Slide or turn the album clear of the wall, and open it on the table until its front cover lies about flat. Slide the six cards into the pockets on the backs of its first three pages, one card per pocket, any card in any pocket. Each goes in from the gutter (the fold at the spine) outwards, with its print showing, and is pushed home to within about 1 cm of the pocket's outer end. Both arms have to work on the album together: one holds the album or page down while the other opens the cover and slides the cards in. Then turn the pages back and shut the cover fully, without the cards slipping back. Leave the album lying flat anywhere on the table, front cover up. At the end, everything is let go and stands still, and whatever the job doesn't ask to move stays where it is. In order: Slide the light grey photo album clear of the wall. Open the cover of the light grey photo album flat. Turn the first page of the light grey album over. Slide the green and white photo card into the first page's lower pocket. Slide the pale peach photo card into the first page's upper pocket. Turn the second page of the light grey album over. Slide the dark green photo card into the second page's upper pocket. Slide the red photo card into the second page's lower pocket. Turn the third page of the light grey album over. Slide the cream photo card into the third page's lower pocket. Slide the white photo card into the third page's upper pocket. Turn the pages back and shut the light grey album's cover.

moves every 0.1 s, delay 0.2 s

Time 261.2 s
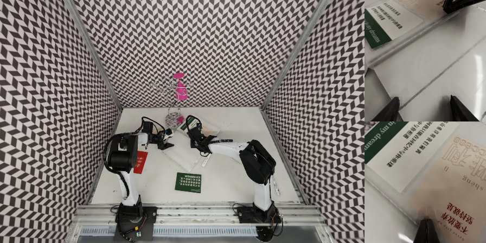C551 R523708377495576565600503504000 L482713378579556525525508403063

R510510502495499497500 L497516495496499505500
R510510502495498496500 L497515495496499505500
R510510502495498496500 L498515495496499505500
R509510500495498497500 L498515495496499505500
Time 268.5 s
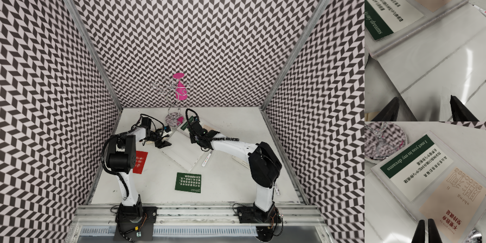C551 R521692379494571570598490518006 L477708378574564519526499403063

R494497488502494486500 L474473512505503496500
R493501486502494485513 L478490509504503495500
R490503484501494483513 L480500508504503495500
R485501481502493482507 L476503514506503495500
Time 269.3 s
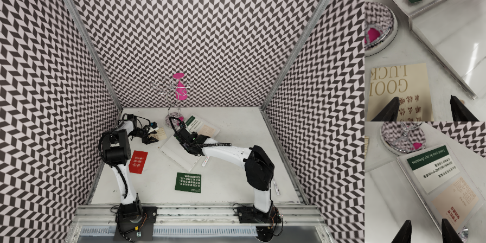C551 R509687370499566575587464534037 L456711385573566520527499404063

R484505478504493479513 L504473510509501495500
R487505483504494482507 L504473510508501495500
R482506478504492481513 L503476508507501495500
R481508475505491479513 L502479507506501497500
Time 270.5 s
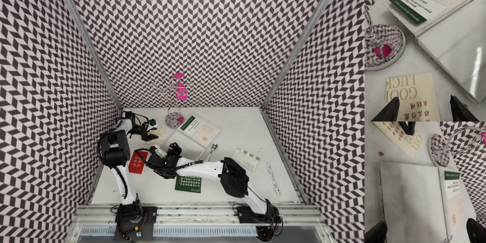C551 R482692350502555584545425548092 L457703387576560523525506403063

R492522491508487473500 L499503500
R496524496509487474500 L499502501
R500528499508487475500 L499502501
R502524499506490480500 L499502501
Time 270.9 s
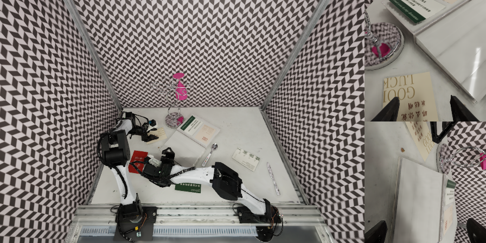C551 R477698346502549587520414548092 L457704386577560523525506403063

R505518504505494487500 L499502500
R507511507504497494500 L499502500
R508508507503499496500 L499502500
R509504507502500498500 L499502500
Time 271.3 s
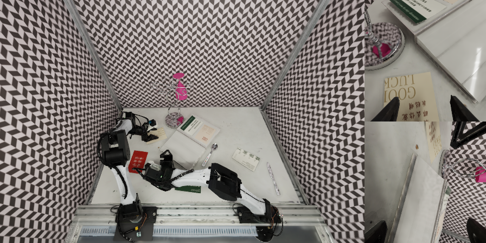C551 R477704346500545589500411545092 L457704387576560523525506403063

R508500509
R510501508
R510500506
R509498505
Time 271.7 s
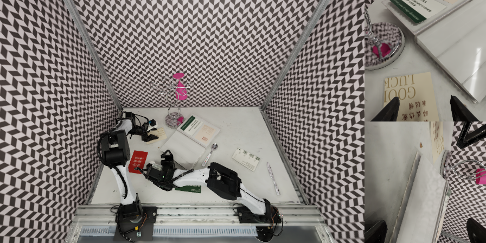C551 R478707348500544590498410544092 L457704387576560523525506403063

R508496504
R508494504
R508494505
R508494504
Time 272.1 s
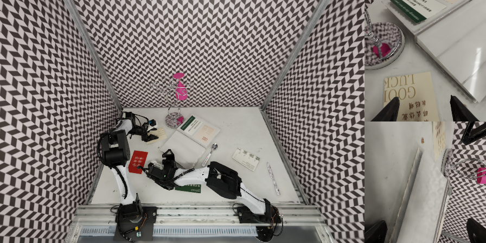C551 R480708350501543590497410543092 L457704387576560523525506403063

R507494502
R506494500
R505494499
R505494499
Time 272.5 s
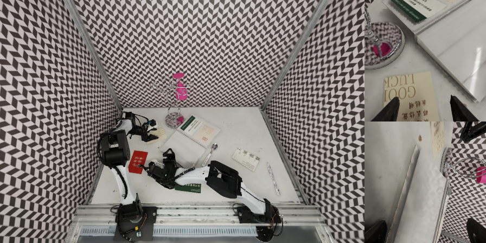C551 R480708351501543590497410543092 L457704387576561523525506403063

R505494499
R504494499
R502495499
R501497499
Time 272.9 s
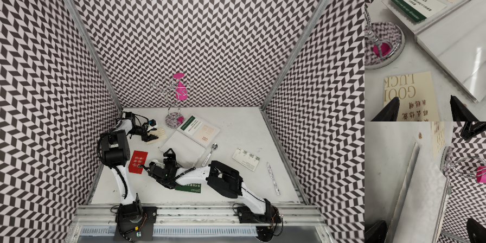C551 R481708351501543590497410543092 L457704387576561523525506403063

hold
R501503499
R501503500
R501502500
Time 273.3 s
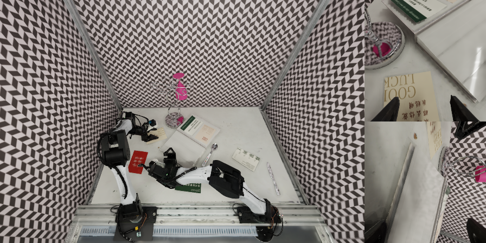C551 R481706351501543590498410543092 L457704387576561523525506403063

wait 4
R496488495
R493476491
R493468493500506506500
R495462496500511513500
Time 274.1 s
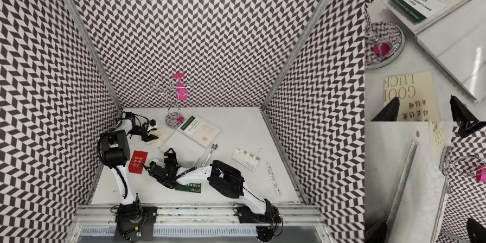C551 R482707350502544590497410544092 L457704387576561523525506403063

R502465500499515518500
R511474502498518517500
R519483506498519516488
R521487509498519517488
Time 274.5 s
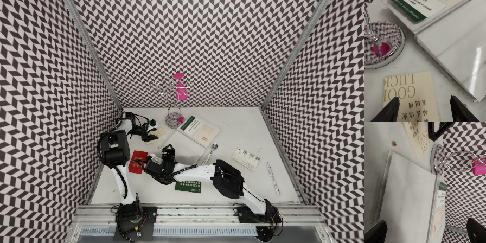C551 R480695351504545589514412545092 L457704387576561523525505403063

R524495513497518515481 L514497494
R523498514497517514488 L527495489
R517496511497514513494 L534492485
R515496510498513513488 L542487486503500501500
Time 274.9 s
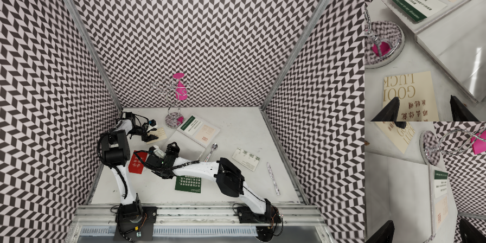C551 R486690354512549587537417541072 L458706386576561523526504403063

R515497510498512514487 L543483490506500501500
R515497511498512513493 L539486492506499501500
R517495514498512514488 L536498494506498500500
R518492515499513516488 L533507494506497500500
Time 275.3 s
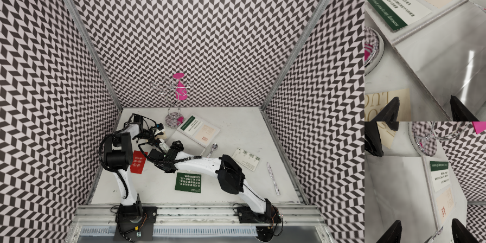C551 R491690358518552583553424537057 L470707379576562519524500403063

R515489513499512515493 L528509496506497500500
R518490515499513517487 L519506503507498500500
R521493517499515518488 L510502510509498500500
R524496520498516520482 L504508508507498500500
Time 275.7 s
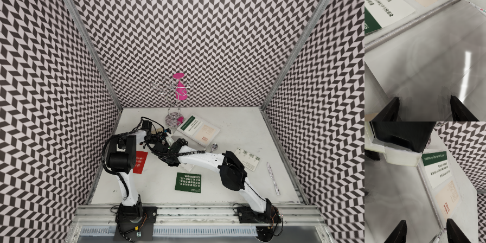C551 R498690363521557580567432530042 L480713374576562518525498403063

R527499521498517521488 L503514505505499500500
R526504520498517521482 L503513502503500501500
R521507519498517522488 L502513500
R517509518499517523484 L502513497
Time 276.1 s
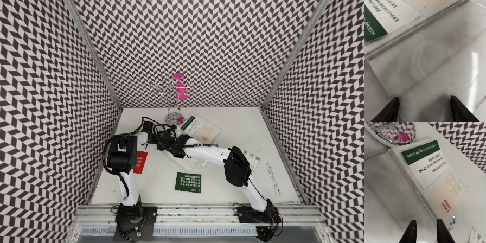C551 R507689370525562574582446518019 L481713377577560523526504404063

R515510517499517523490 L501513496
R513512515499517523500 L501513495
R511512515499517523500 L501513495
R508514512499518523500 L501512495
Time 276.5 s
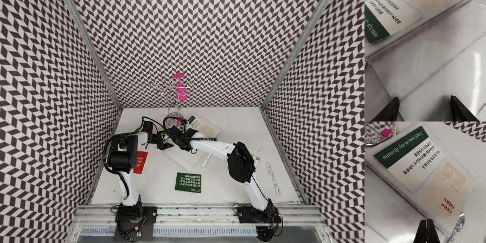C551 R515693376526569567593463503000 L481713377577559524526506404063

R505516511499518523500 L501512495498500503500
R500511506500512517500 L501511495498500503500
R498513504500511516500 L501511495498500503500
R496514502500510514500 L501511495498500503500
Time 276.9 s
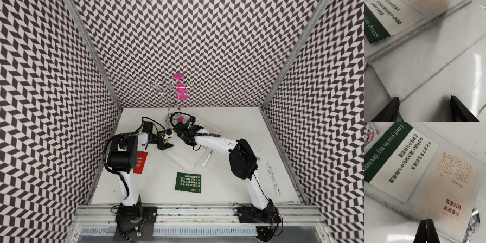C551 R520698379523575561597482485000 L482713378578558525526506404063

R496513502500510514500 L500511495498500503500
R497509503501508511500 L500511495498500503500
R498509504501505507500 L500511495498500503500
R498507505501502504500 L500511495498500503500
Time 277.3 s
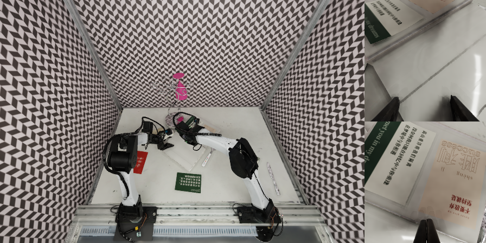C551 R521703379520579558597494475000 L482713378578557525526506404063

R498507505 L500511495498500504500
R498507505 L500511495498500504500
R499508505 L500512494498500504500
R500509505 L500511495498500504500
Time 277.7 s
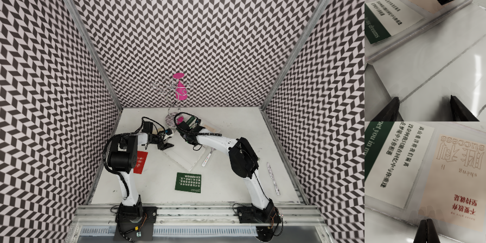C551 R521705380518580558596499471000 L482713378578557525527506404063

R500509504 L500512494498500504500
R500508503 L500511494498500504500
R498505503 L500511495498500504500
R498505502 L500512495498500504500
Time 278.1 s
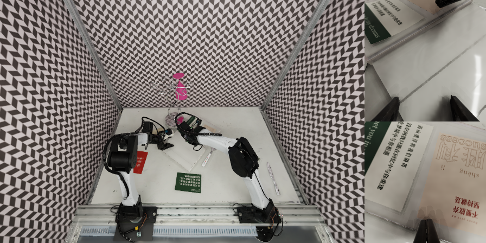C551 R521706381518580558596500471000 L482713378578557525527506404063

R498505502 L500512494498500504500
R498505502 L500511494498500504500
R499505502 L500512494498500504500
R499505501 L500512494498501504500
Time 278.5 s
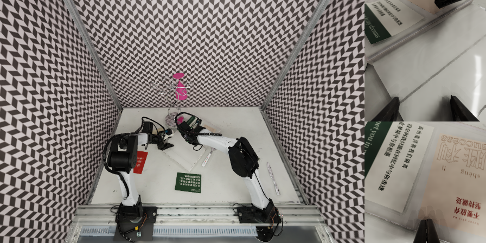C551 R521706381518579558596500471000 L482713378578557525527506404063

R500505501 L500511494498501504500
R500505500 L499512494498501504500
R500505500 L500511494498501504500
R500505500 L500511494498501504500
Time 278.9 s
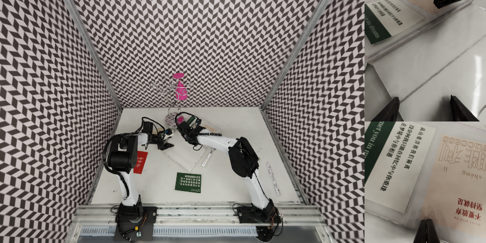C551 R521706382517579559596501471000 L482713378578557525527506404063

R500503500 L500512494498501504500
L500512494498501504500
L500511494498501504500
L499512494498501504500
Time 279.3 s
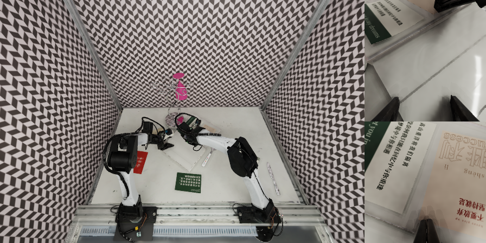C551 R521707381518579558596499472000 L482713378578557525527506404063

L500511494498501504500
L500511494498501504500
L500511494498501504500
L499512494498501504500
L499512494498501504500
L500512494498501504500
R502500501 L500512494498501504500
R504501501 L500511494498501504500
R505504501 L500511494498501504500
R506507500 L499511494498501504500
R505507500 L500512494498501504500
R504506500 L500511494498501504500
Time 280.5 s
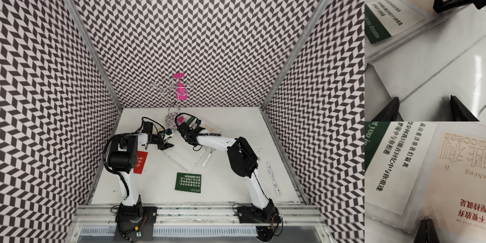C551 R521708382518579558596500471000 L482713378578557525527506404063

R504509499 L500511494498501504500
R504509498 L500511494498501504500
R505509497 L500512494498501504500
R505509496 L500512494498501504500
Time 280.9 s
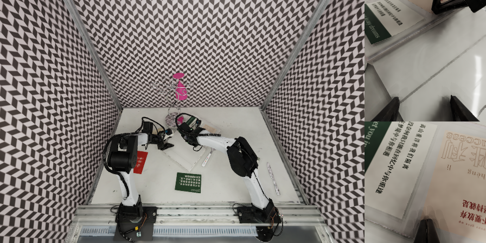C551 R521709383517578560596501471000 L482713378578557525527506404063

R505509495 L499511494498500504500
R505509495497500499500 L499512494498501504500
R505509495497500499500 L500512494498501504500
R505509495497500499500 L500511494498501505500
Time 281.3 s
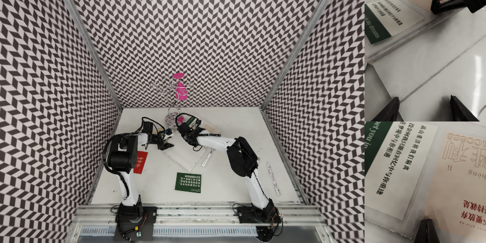C551 R521709383517578561596501471000 L482713378578557525527506404063

R505509495496500499500 L500511494498501505500
R505509495496500499500 L499512494498501504500
R505509495496500498500 L499511494498501504500
R504508495496500499500 L500512494498501504500
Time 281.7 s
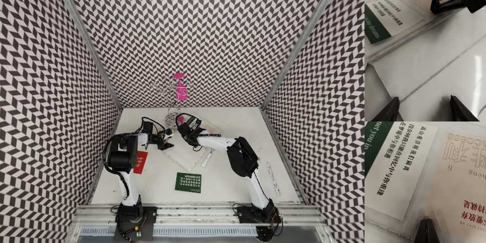C551 R521709383517577561596502471000 L482713378578557525527506404063

R504508496497500499500 L500511494498501504500
R504508495497500499500 L500511494498501505500
R504508496496500499500 L500511494498501505500
R504508496496500499500 L499511494498501504500
R504508496496500498500 L499512494498501504500
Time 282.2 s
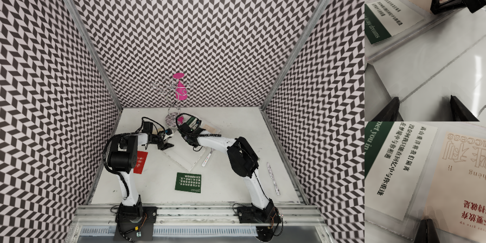C551 R521709383516577561596503471000 L482713378578557525527506404063

R504508495496500498500 L500512494498501504500
R504508496496500499500 L500511494498501504500
R504508496496500499500 L499511494498501504500
R504508496496500499500 L500511494498501505500
R505508497496500498500 L500512494498501504500
R506508498497500498500 L499512494498501504500
R507508499497500498500 L499512494498501504500
R507509500497500498500 L500512494498501504500
R507508499497500498500 L500511494498501504500
R507508499497500498500 L500511494498501504500
R506509498497500499500 L499512494498501504500
R505509497496500499500 L499512494498501504500
R505502498498500500500 L500511494498501504500
R505496499 L500512494498501505500
R504488500500501502500 L499511494498501505500
R503480500502500503500 L499511494498500504500
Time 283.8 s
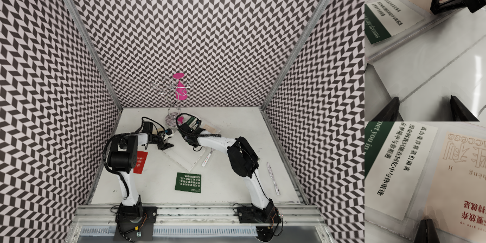C551 R521709383516577561596503471000 L482713378578557525527506404063

R502470501503500504500 L499512494498501504500
R502461501505501505500 L499512494498501504500
R499461503507501505500 L500512494498501505500
R496463505508500505500 L499512494498501505500
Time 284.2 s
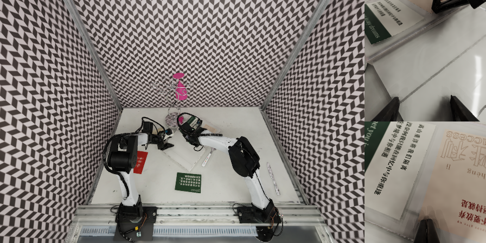C551 R522709382515579559596503471000 L482713378578557525527506404063

R494466506508500505500 L499512494498501505500
R494468506508500505500 L500511494498501504500
R494468506508500505500 L499512494498501505500
R493468506508500505500 L499512494498501505500
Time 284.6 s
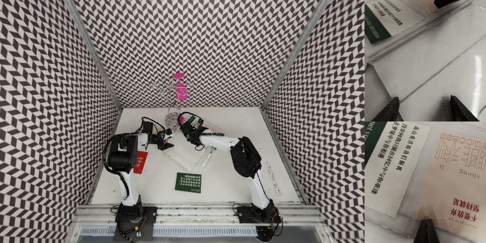C551 R523707382516580558596502471000 L482713378578557525527506404063

R493471506508500504500 L499512494498501505500
R494479506506500503500 L499512494498501504500
R496488506505501502500 L499511494498501504500
R497494505503501501500 L500511494498501505500
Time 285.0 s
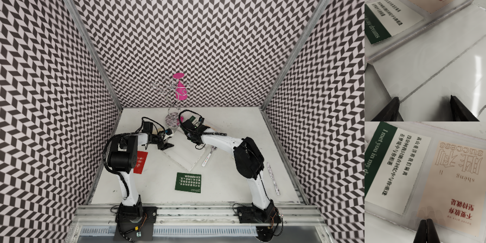C551 R523701382513578561595506471000 L482713378578557525527506404063

R498496504 L500511494498501505500
R498497503 L499512494498501504500
L499512494498501504500
L500511494498501505500
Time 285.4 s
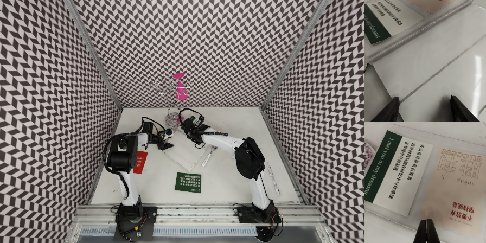C551 R522699383513577563595508471000 L482713378578557525527506404063

R500502499 L499512494498501505500
R500503499 L499512494498501504500
R500503499 L499512494498501504500
R500503499 L500511494498501505500
R500503499 L500512494498501505500
R500502499 L499512494498501505500
R500502499 L499511494498501504500
R500502499 L499512494498501504500
R499498499500496495500 L500497494498501505500
R498493498501493491500 L500481494498501505500
R497489497501491488500 L499468495498501504500
R496486495501489486500 L490457499499501503500
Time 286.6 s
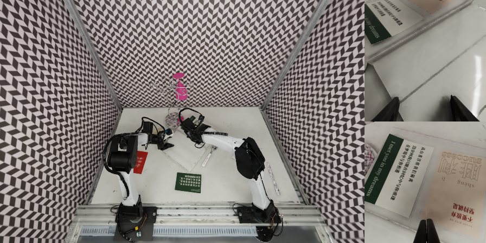C551 R522698384513576564596508472000 L482713378578557525527506404063

R496486493501488484500 L481448505
R497488492501488483500 L477440511505501500500
R496489490501488483514 L467447515506501499500
R494488489501489484510 L463458514506502498500
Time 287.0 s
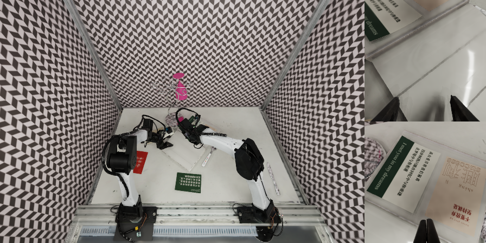C551 R520695383514573567598498481000 L479709377575563521527500404063

R493487489501489484507 L460468514505503498500
R496489492501492488500 L474478508503504496500
R496491491501491487511 L479494504502505496500
R495493489500491485511 L482502503502505495500
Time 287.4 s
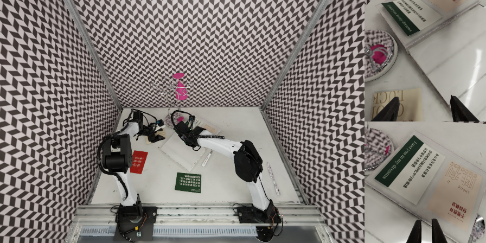C551 R516692380515570570599486492011 L466701384572565525530505405063

R491493486501490484506 L478505509504504495500
R485492481501487482511 L483496510505503495500
R481496478501486479511 L492486507507503495500
R479499475501485477517 L501476505507503494500
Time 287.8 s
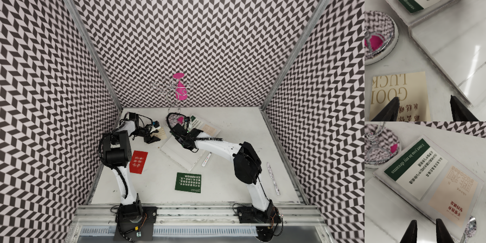C551 R512689376516567573597476501023 L459709385572566522528501404063

R478501475502485475512 L503474505507503494500
R479507474501485474518 L504474505507503494500
R479510474501485473512 L504475505507502494500
R479511475501485473517 L503479504505502495500
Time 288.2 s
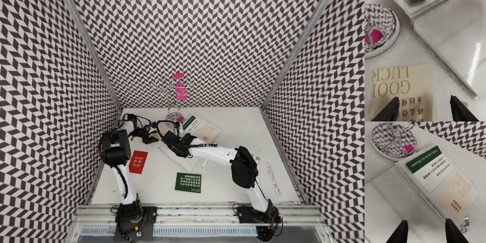C551 R503686368514561578590460515045 L457710386573565522527502404063

R479511475502485473511 L502483502504501497500
R479512475502485473517 L500486502503500498500
R479514476502485473512 L499490501
R480515478502485474517 L498493500
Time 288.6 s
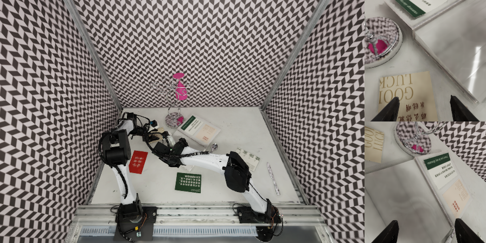C551 R494687359513556581576442528067 L458707387576561522525504403063

R482517479503484474511 L499495500
R484519481503484474512 L500498500
R483520483503484474506
R485526486503484473500 L500502499
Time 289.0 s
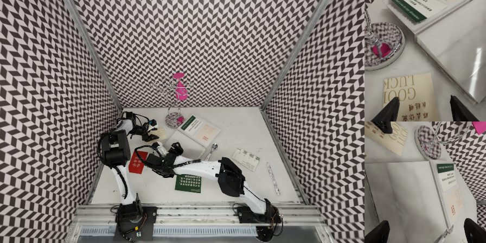C551 R485690351510552585557427538088 L458704387576560524525505403063

R488530488503484473500 L500503499
R491531492503484473500 L500503499
R493531495503484474500 L500502499
R495531499504484475500 L500503499
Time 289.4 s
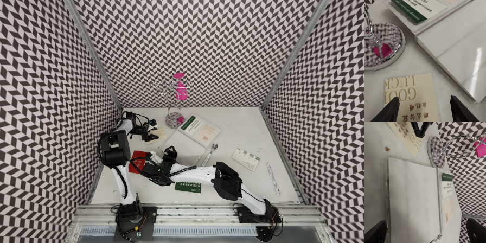C551 R480694346506547588533416543092 L458704387576560524525506403063

R498533502504483476500 L500502499
R502525507503488483500 L500503499
R502513511502492491500 L500502499
R499499512502496498500 L500502499
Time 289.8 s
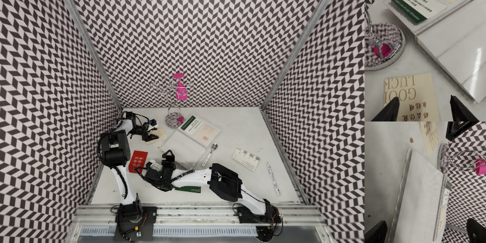C551 R480704345503545589504411544092 L458704387576560524525506403063

R502498512 L500502499
R505498511 L500502499
R507499511 L500502499
R506497509 L500502499
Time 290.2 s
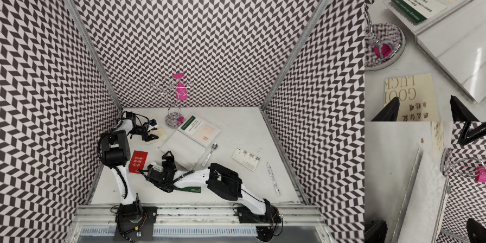C551 R480707347501543590497410543092 L458704387576560524525506403063

R505494508
R505494508
R505494507
R505495508
